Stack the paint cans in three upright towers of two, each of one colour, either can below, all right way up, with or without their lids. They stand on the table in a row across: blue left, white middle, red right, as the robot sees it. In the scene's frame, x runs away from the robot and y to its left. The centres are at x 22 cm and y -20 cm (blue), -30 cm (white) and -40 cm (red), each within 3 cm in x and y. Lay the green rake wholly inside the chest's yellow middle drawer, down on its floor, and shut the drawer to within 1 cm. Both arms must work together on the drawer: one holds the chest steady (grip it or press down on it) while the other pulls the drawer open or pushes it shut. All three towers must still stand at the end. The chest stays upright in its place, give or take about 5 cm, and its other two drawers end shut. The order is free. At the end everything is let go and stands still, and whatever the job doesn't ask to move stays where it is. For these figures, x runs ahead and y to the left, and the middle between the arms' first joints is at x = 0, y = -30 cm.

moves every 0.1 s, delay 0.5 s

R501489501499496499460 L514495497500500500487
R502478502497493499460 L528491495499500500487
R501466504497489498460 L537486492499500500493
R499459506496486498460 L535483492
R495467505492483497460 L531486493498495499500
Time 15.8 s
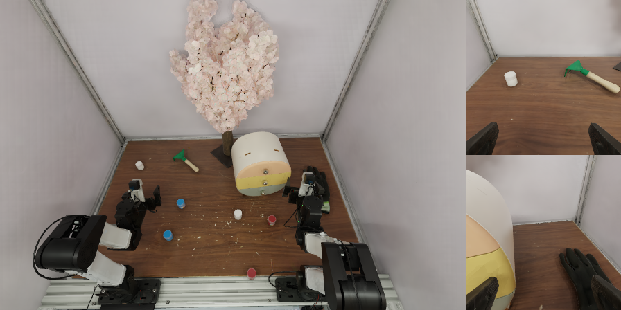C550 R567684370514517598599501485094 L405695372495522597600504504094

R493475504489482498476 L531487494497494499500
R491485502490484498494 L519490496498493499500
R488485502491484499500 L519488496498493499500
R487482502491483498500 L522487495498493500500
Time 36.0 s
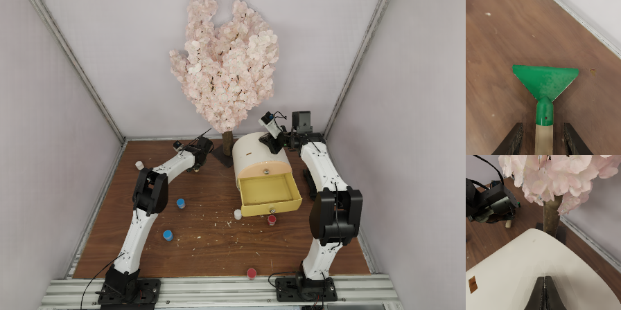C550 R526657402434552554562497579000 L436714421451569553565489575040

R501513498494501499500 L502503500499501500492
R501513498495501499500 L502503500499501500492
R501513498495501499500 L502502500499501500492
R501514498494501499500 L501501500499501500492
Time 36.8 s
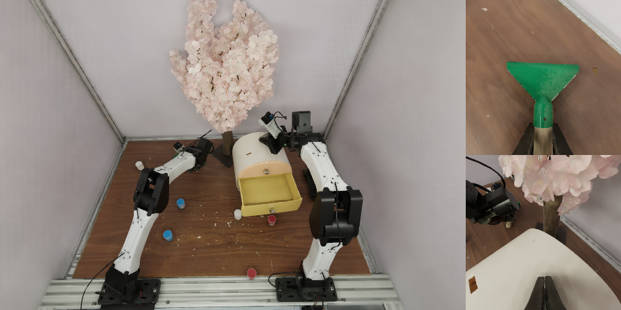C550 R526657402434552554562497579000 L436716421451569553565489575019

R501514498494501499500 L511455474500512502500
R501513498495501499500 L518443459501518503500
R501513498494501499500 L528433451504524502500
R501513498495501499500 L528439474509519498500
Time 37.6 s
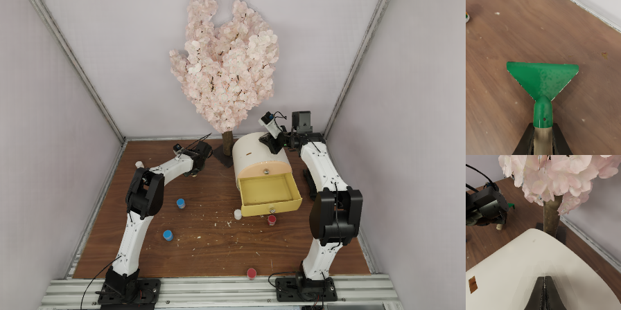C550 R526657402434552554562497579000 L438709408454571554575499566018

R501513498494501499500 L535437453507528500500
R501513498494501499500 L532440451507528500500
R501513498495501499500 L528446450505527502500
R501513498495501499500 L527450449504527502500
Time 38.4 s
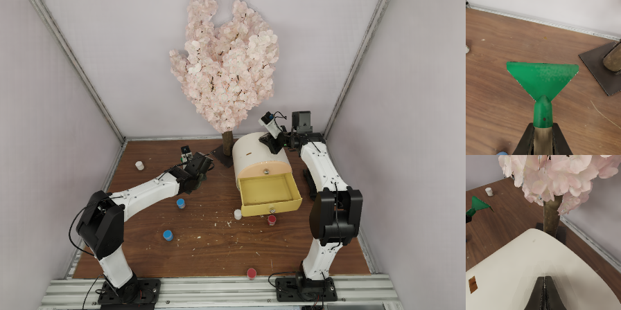C550 R526657402434552554562497579000 L455682382484565574598500521018

R501513498495501499500 L528470462501523504500
R501513498495501499500 L525470470501519502500
R501513498494501499500 L528467474502519500500
R501513498494501499500 L531465475502519498500
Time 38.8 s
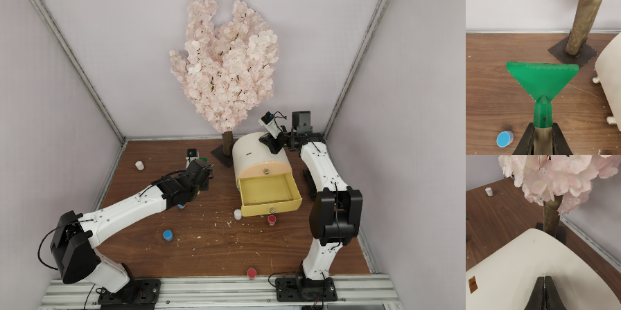C550 R526657402434552554562497579000 L466668367503563578600504493018

R501513498495501499500 L530467477502518498500
R501513498495501499500 L534470479502519498500
R501513498494501499500 L538475481501519499500
R501514498494501499500 L539480483501518500500
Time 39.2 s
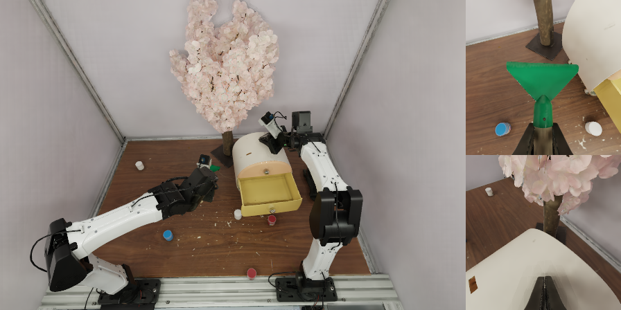C550 R526657402434552554562497579000 L475664357515565574595511472018

R501513498494501499500 L541481485500519500500
R501513498495501499500 L542481486500519500500
R501513498495501499500 L543479487501519499500
R501514498494501499500 L546480488501520499500
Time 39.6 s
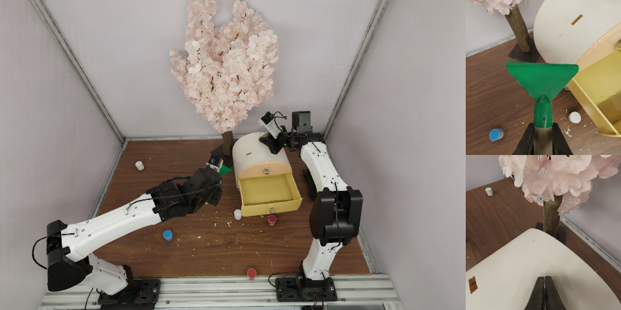C550 R526657402434552554562497579000 L486656352527565571588512455018

R501514498494501499500 L547482488500520499500
R501513498495501499500 L546483490500519499500
R501513498495501499500 L534485490500515498500
R501513498495501499500 L528485490500514498500
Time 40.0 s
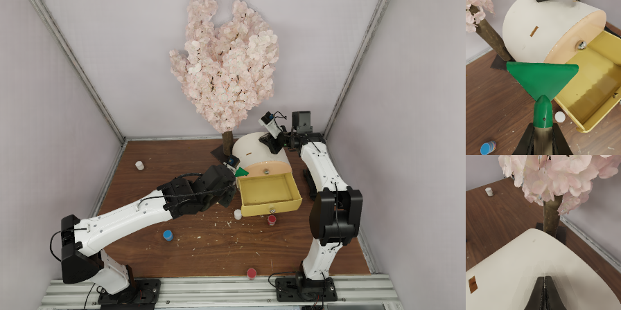C550 R526657402434552554562497579000 L499653349537566565579515440018

R501513498495501499500 L524484490500512498500
R501514498494501499500 L525482492500511497500
R501514498494501499500 L523485491500510497500
R501513498494501499500 L518488491500509497500
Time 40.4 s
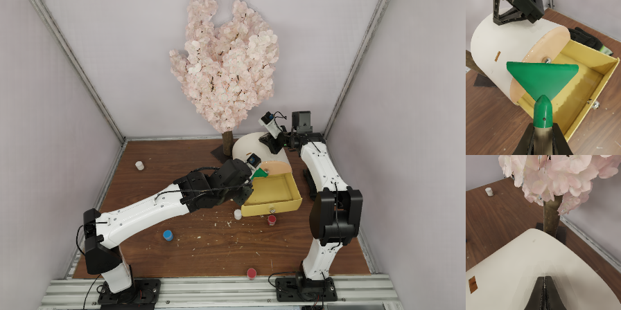C550 R526657402434552554562497579000 L513652348545568558567517428018

R501513498494501499500 L515488491500508497500
R501513498495501499500 L514486492500507496500
R501513498495501499500 L514484493500506495500
R501514498494501499500 L514484493500506495500
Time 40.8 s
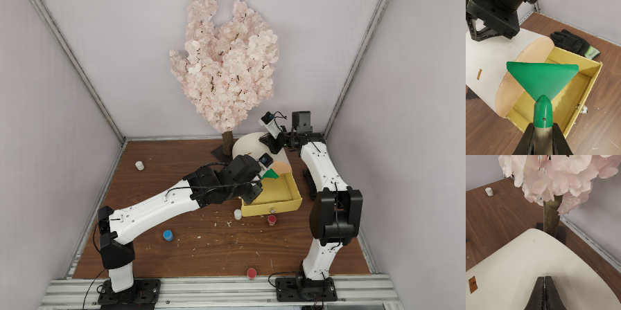C550 R526657402434552554562497579000 L520650348549569553560517422018

R501514498494501499500 L513485493500506496500
R501513498494501499500 L511486492500505496500
R501513498495501499500 L508487492500504496500
R501513498494501499500 L505488492500503495500
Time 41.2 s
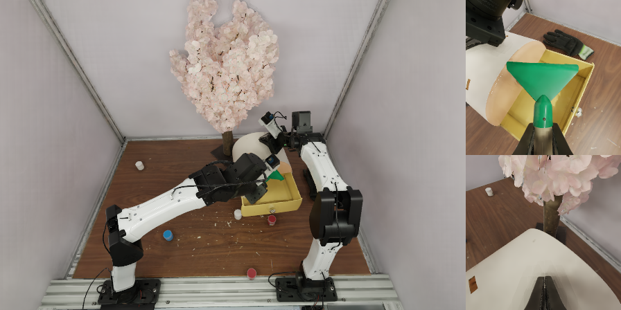C550 R526657402434552554562497579000 L524650347551570550556518419018

R501513498494501499500 L505487494501502495500
R501513498495501499500 L505486494501502495500
R501513498495501499500 L505487494501502495500
R501514498494501499500 L504487495501502495500
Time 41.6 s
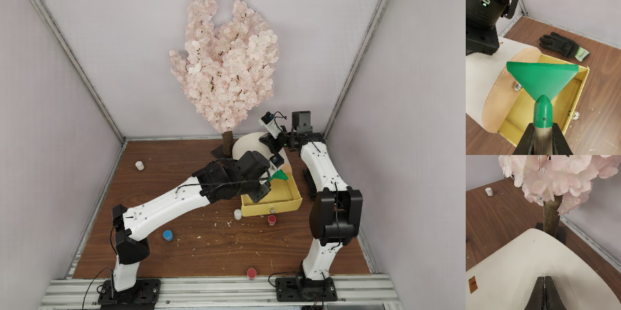C550 R526657402434552554562497579000 L526650347552570548553518417018

R501514498494501499500 L503487498501501495500
R501514498494501499500 L501488499501500495500
R501513498495501499500 L499489500501500496500
R501513498495501499500 L498491499
R501513498494501499500 L497493499
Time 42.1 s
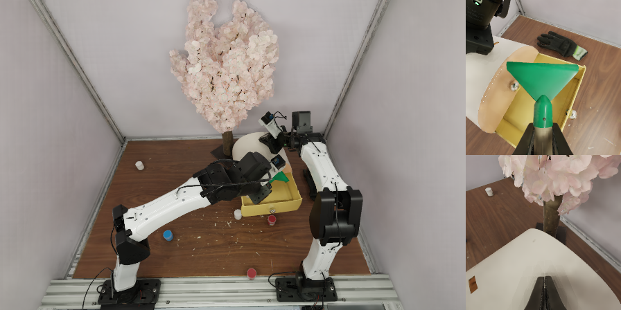C550 R526657402434552554562497579000 L527650346553570547552517416018

R501514498494501499500 L497498500
R501513498495501499500 L499502500
R501513498495501499500 L499505501
R501513498494501499500 L500504501
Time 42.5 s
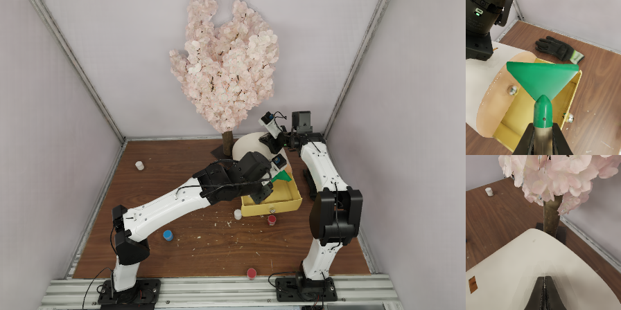C550 R526657402434552554562497579000 L528648346556568548552516416018

R501513498494501499500 L500504501
R501513498495501499500 L500502501
R501513498495501499500 L500502501
R501513498494501499500 L500502501
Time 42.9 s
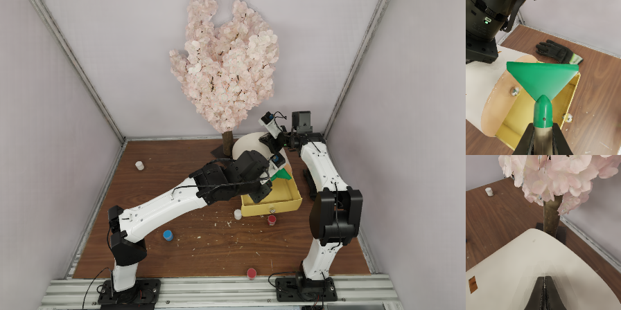C550 R526657402434552554562497579000 L527646345557567548552516416018

R501513498494501499500 L500502501
R501513498495501499500 L500502501
R501513498494501499500 L500502500
R501513498495501499500 L503511505500507502500
R501514498494501499500 L506521511500513503500
R501514498494501499500 L509531515501521505500
R501513498495501499500 L511536521501525505500
R501513498495501499500 L515540520501527504500
R501513498495501499500 L519547516500529504500
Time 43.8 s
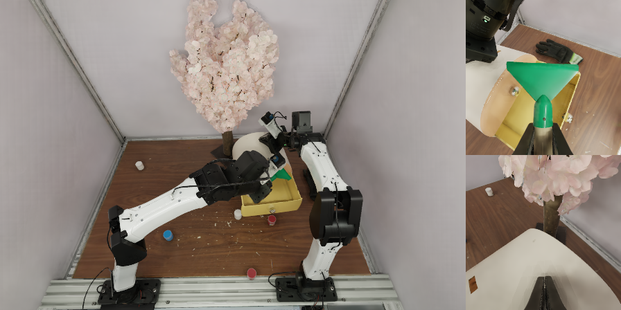C550 R526657402434552554562497579000 L528646345557567547551516416018

R501513498495501499500 L517540508500524503500
R501513498495501499500 L516541503497519501500
R501513498495501499500 L514541501495515498500
R501513498495501499500 L512535501495511497500
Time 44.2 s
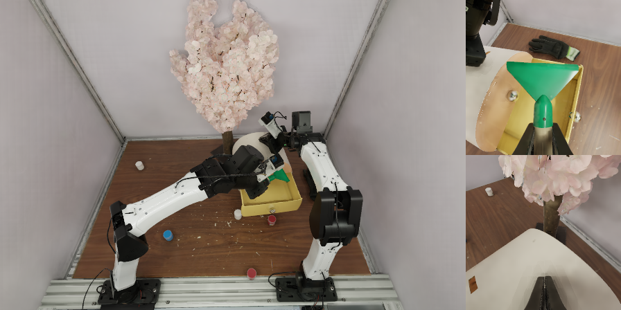C550 R526657402434552554562497579000 L528654352562570536535517408018

R501513498495501499500 L510540504493507497500
R501513498494501499500 L510538504492505497500
R501514498494501499500 L510536503492504497500
R501513498495501499500 L508528502494503497500
